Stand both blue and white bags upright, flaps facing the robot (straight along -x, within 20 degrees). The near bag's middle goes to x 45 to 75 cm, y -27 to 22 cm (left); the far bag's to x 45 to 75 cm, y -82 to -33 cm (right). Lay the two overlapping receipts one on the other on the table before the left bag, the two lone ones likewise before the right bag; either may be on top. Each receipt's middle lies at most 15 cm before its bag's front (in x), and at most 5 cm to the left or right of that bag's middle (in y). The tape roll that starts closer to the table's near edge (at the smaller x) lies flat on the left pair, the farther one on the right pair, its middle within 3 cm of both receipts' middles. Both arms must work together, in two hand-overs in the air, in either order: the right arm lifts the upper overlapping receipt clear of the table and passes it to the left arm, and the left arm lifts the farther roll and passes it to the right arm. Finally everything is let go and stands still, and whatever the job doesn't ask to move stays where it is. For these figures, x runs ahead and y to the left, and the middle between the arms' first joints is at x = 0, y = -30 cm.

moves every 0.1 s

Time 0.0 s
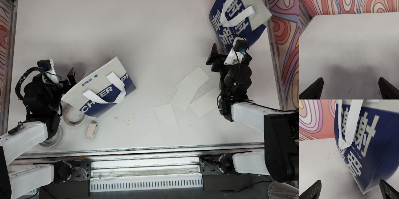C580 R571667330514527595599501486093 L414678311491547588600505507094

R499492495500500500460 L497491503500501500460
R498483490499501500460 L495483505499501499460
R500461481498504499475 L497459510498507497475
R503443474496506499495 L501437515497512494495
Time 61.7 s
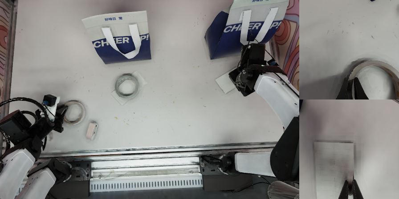C580 R591689302530594517551499414009 L416691277527569568593501462012

R499498500500499502514 L503485493496502500490
R498482498499499502511 L506470495496506501490
R498467498 L508455502497511501490
R490454496497490504500 L517449506498517502490
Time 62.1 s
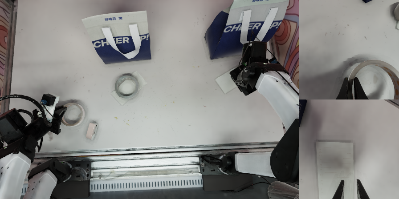C580 R591684302530594516551499414020 L417683276529572563590501457012

R482448493495482506500 L527453504496521501490
R464458481490464511516 L540464500495523500490
R449470472485449514516 L544470501495522500490
R434480466484435517508 L547476503497520500490
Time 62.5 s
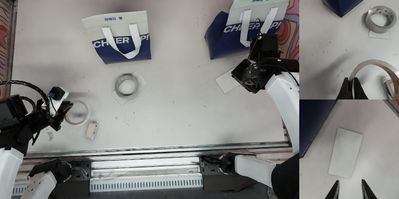C580 R582672299517597518576499435036 L430673277542575550576500435011

R429482466486427520500 L546478507498517500490
R427480467493423522500 L546480511500514500490
R426478468499422524500 L546480515501512499490
R424476468506422525500 L546481518503511498490
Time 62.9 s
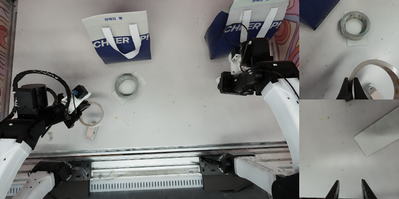C580 R563667290489599511599511501036 L446672277551579535560497420011

R424477468511422527500 L547480522504510497490
R424477467517424528500 L549479525506509496490
R425479465521425529500 L551478526506509496490
R424479464527428531500 L552478526507510495490
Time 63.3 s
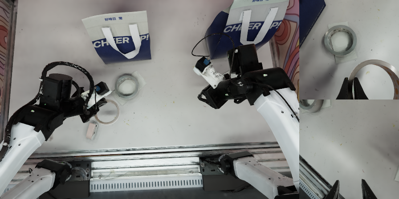C580 R542662281460591505567526570036 L461672279555580526548496412011

R424477466532430533500 L553479526506510494490
R432477471533440532500 L554480525506510493490
R440476477532448530500 L556480524506510493490
R458479485524464524500 L557479522506511492490
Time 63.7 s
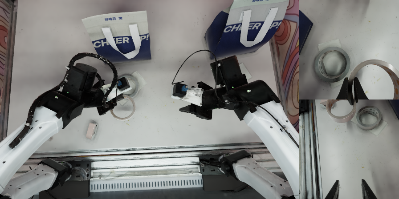C580 R524658273437578498511512599036 L477672284559579518535495407011

R471483489516476518500 L558478522506512492490
R483487492509486513500 L558477521506512491490
R488490491504491510500 L559476520505514491490
R492491491501494508500 L557475517504515490490
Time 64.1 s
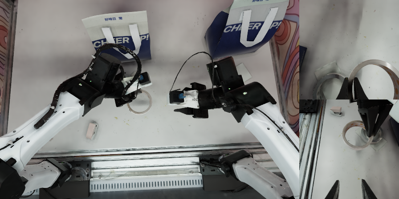C580 R520657273431573497497501600036 L493670289562577513523497403011

R493492490500496507500 L555475515504515490490
R494493490499496506500 L543478509503513491490
R494493490499497506500 L533481505502511492490
R494494492499497505500 L520483502501508493490
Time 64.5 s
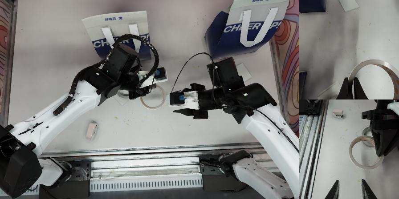C580 R520655272429570496495500600036 L505668292566574507512499401011

R496496493498498504500 L513484502501505494490
R498498497499499502500 L510484502501504494490
R499500498 L510484503501503494490
L510484503501503494490
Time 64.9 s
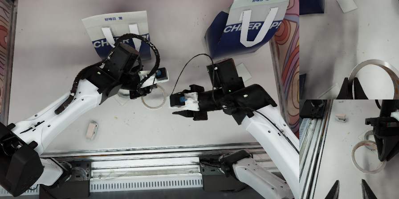C580 R519655270427568494494501600036 L505668292567574506511498401011

L510484503501503494490
L508487503501503495490
L505492501500502497490
L502498501
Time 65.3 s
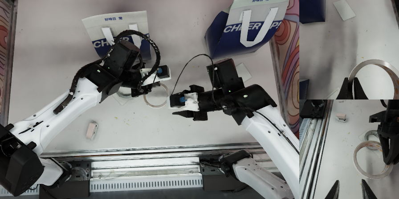C580 R519655270427568494493501600036 L508664293570571505508499400011

hold
hold
hold
L499499501
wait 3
R494504501
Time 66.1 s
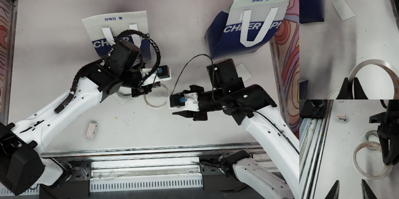C580 R519655270427568494493501600036 L508664293571571504508498400011

R487508501
R478513503
R475516506
R475517510
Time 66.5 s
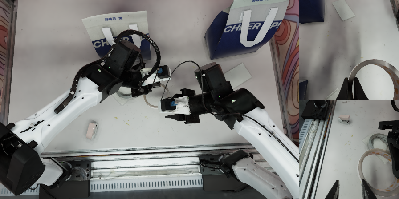C580 R512658268427568491490502599036 L508664293571571504508498400011

R483513512500504499500
R487511513501504500500
R490511512501503500500
R490513509
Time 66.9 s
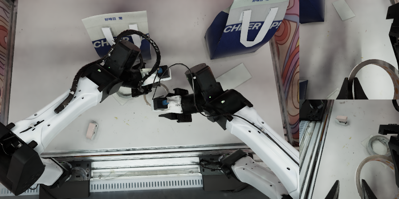C580 R508661269427568492492502600036 L508664293571571504508498400011

R491513508
R492512507
R493512507
R494512507
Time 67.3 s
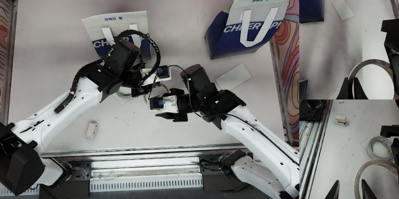C580 R505663270426567493492502600036 L508664293570571504508498400011

R495513507
R497512506500502498500
R498511504500502498500
R500509503499502497500
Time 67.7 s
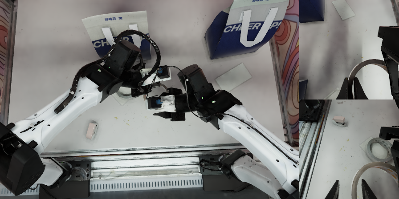C580 R503664270426567494492501600036 L508665293570571504508498400011

R501509503499502497488
R501508503499502497488
R502508502498501497493
R502508500498501497500
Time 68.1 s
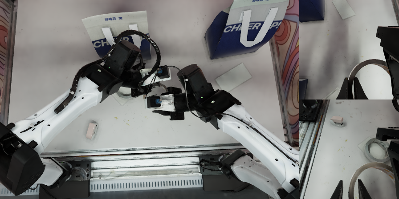C580 R503664271426567495493499600025 L508665293570572505508499400011

R502507499498501498500
R503506499498501498500 L502497500
R503505499498501498475 L502497500
R503505499498501498475 L502497500
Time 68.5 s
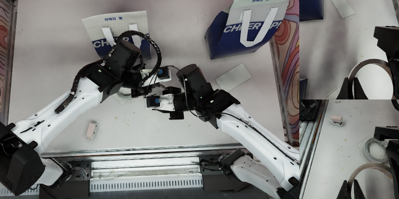C580 R503665272426567496493499600012 L507665292569572505508499400011

R503504497497500498489 L502497501
R503504497498500498489 L503496500
R503504497498500498489 L503496500
R502503498 L503496500
R502503498 L503496500
R502503498 L503496500
R502503498 L503496500
R502503498 L503496500
R502503498 L503496500
R502503498 L503497500
R502503498 L503497500
R502503498 L503497500500500498526
R502503498 L502497500500500498526
R501502498 L501498500501500499519
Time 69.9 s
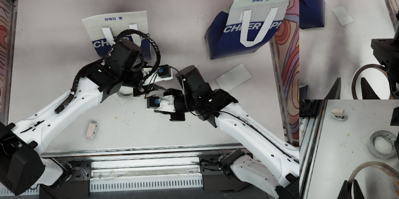C580 R505669270430571492494506600011 L511662293575567503506499400035

R497492503503499504490 L492508500500498506500
R494488506506499506490 L489512499500498508500
R494488506506499506490 L488512499500498508500
R494488505505499505490 L489511499500498508500
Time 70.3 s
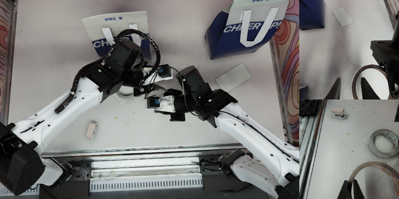C580 R505669270430571492494505600010 L511662293575567503506498400035

R496490504504499504490 L490509499500498507500
R497493502502499503490 L488503500500499505500
R498496501 L486496501
R501497500 L478486502
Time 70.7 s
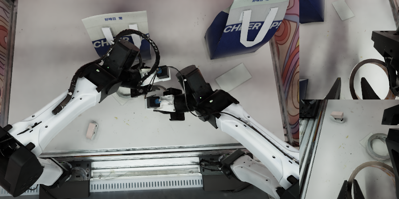C580 R504667271428569494494502600010 L507663292570571504508498400035

R505498500 L471479504500498500500
R519497501500501500490 L462475500500494501500
R532497502500502500490 L456474495499491501500
R550492503499505499490 L448481486497487502500
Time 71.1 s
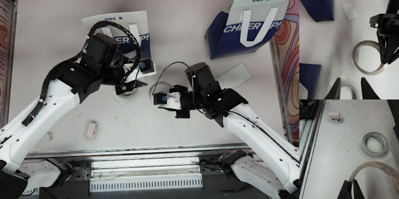C580 R510664274426568499498499600010 L494652294570570513516502401035

R560489501497507499490 L441491480495482504500
R567485502496508498490 L438501476494479504500
R568482503496507499490 L438506474493477504500
R567484506496506499490 L438508474494476503500
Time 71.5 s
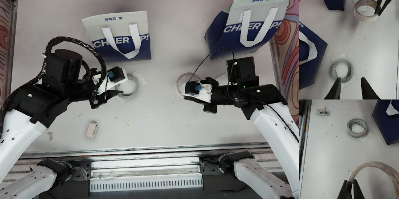C580 R533658282428568512514497599010 L474647285564572527536503407035

R567489507496505500490 L439509475494476502500
R565506506494504501490 L445510477494478502500
R562518506494504501490 L451510480494481501500
R557530506495504502490 L468511486493487501500
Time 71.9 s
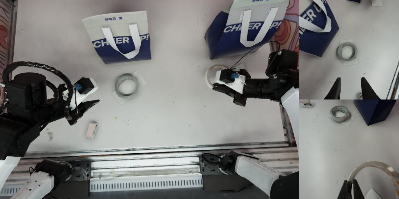C580 R556660289430569520527499596010 L456646278556572541556504417035

R553536509497504502490 L480513490493491500500
R549545512498506502490 L492514493493496500500
R546551515499507501490 L497514496493498500500
R540548515500509501490 L499512498494498500500
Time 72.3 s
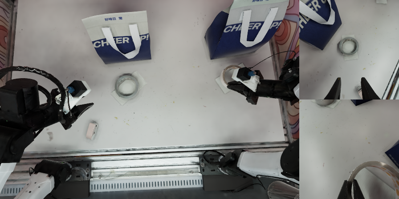C580 R574675294432568526537502593010 L453647276554573542559502420035

R534545513500511500490 L500510499495499500500
R521536508500509501490 L500510500496499499500
R511531503499507502490 L500510500496499499500
R502525500497505503490 L500509500496499499500
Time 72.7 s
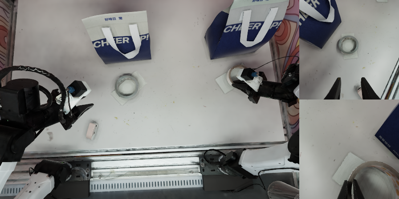C580 R582685298436569535545497589010 L453648276553574541560500420035

R498522497496503504490 L501506501
R497516495495502504490 L502502501
R496513494495501504490
R495510492494501505526 L502498501
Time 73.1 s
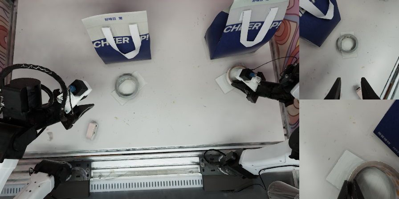C580 R582688300437569537546494589012 L453649276553575539561498420035

R494509491494501505526 L501498501
R493508490493501505520
R493508490493501505500
R493508489493501505500
